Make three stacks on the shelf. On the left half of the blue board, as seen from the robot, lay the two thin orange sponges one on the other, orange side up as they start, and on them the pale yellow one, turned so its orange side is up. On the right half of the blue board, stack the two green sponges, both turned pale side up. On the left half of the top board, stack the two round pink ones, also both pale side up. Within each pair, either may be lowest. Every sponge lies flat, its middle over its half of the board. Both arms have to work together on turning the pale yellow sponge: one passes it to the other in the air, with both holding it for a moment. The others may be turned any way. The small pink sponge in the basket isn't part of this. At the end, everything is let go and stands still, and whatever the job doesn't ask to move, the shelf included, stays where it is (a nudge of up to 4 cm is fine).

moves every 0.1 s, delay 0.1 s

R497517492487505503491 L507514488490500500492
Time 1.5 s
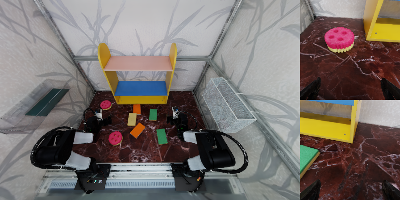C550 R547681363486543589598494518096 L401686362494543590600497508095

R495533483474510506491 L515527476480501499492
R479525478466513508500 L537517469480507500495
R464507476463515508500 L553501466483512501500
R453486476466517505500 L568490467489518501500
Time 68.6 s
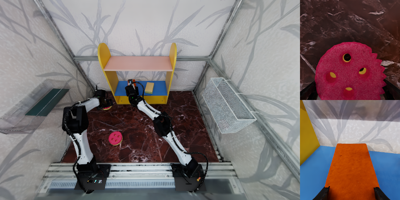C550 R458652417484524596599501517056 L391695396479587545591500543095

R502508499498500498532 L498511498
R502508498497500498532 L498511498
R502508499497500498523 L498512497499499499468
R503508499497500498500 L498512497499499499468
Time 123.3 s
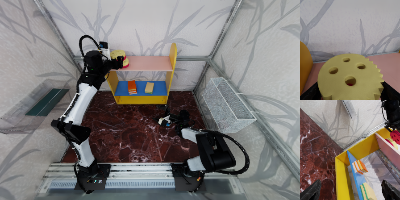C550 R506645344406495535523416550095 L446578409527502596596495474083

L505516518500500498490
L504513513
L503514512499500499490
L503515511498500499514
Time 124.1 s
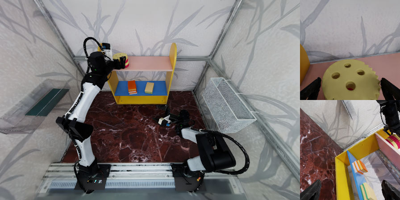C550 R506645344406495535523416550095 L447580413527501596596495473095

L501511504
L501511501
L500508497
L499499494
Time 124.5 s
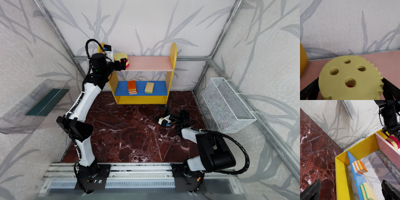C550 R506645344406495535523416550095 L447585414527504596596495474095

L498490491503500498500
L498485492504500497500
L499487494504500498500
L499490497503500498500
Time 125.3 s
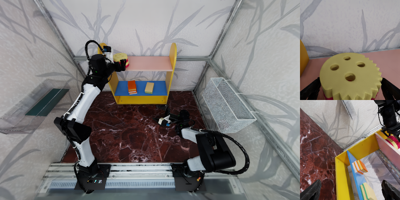C550 R506645344406495535523416550095 L447584412527504596596495474095

L500496498
L500496498
L500498499
hold
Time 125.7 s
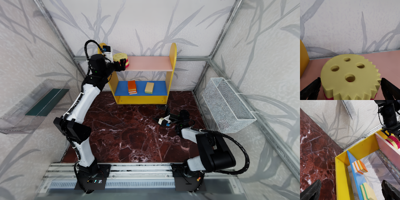C550 R506645344406495535523416550095 L446583412527502596596494474095

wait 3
L500500499
L500499498
L498499494
L497499490
L495494482
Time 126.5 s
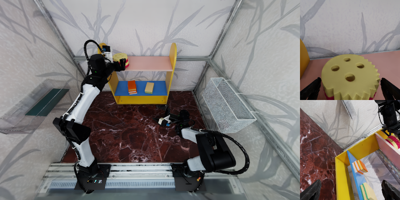C550 R506645344406495535523416550095 L446584411527503596596494474095

L494487477
L492482467
L490482460
L489486461
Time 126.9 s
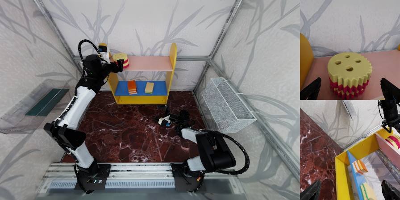C550 R506645344406495535523416550095 L444580403527502596596494474095

L491490465
L494500480
L497510493495500501500
L500517504494500501500
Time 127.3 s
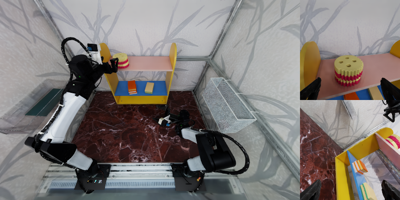C550 R506645344406495535523416550095 L441571390527496596596494473095

L501520508493500502500
L501518507494500501500
L501516507495500501500
L501515507495500501500
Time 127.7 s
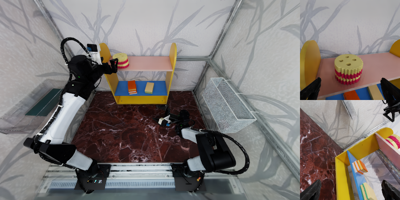C550 R506645344406495535523416550095 L441572389527498596596494473095

L501514507496500501500
L501512507496500501500
L501510506
L501508505
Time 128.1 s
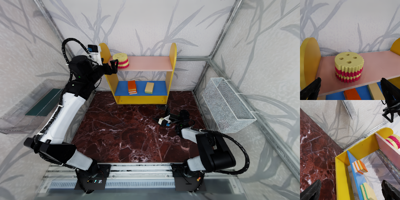C550 R506645344406495535523416550095 L441574390526501596596494474095

L501503503
hold
L500497499
L500496499
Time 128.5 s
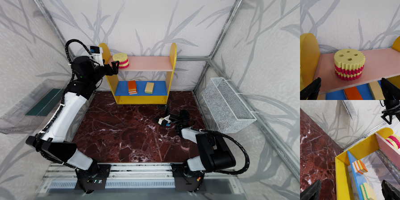C550 R506645344406495535523416550095 L441577391526503596596494474095

L500496499
L500496499
L500496499
L500497499
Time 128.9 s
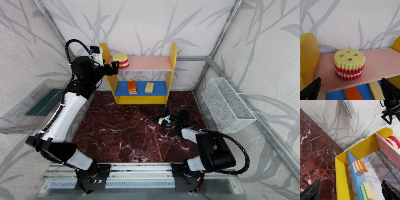C550 R506645344406495535523416550095 L441577391526503596596494474095

L500496499
L500497499
L500497499
L500497499
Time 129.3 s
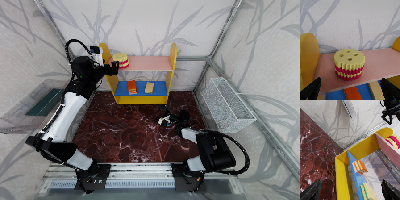C550 R506645344406495535523416550095 L441577391526503596596494474095

L500497499
L500497499
L500497499
L500497499
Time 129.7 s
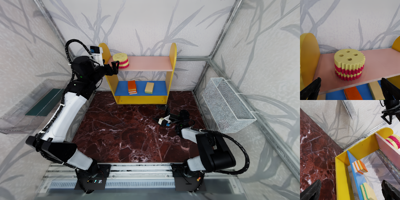C550 R506645344406495535523416550095 L441577391526503596596494474095

L500497499
L500497499
L500497499
L500498500
done
